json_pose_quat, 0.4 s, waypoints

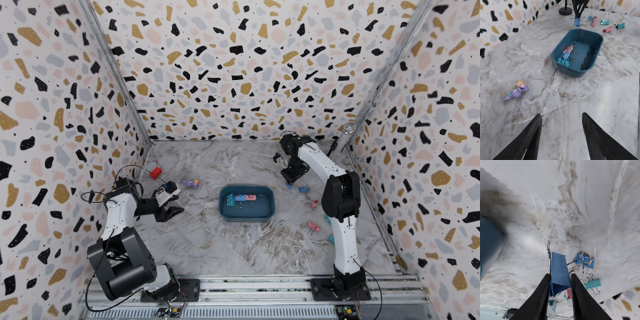R 418 -182 86, 0 -9 -100, 61 -79 7, 27. L 265 296 153, 39 -70 -59, -87 -49 0, 59. Camera -123 74 891, 64 -2 -77, -1 -100 2
{"right": {"position": [0.418, -0.182, 0.086], "rotation": [0.044, 0.946, 0.320, -0.016], "gripper": 0.027}, "left": {"position": [0.265, 0.296, 0.153], "rotation": [0.229, 0.771, -0.451, 0.388], "gripper": 0.059}}

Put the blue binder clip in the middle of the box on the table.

{"right": {"position": [0.427, -0.181, 0.045], "rotation": [0.040, 0.939, 0.341, -0.013], "gripper": 0.000}, "left": {"gripper": 0.060}}
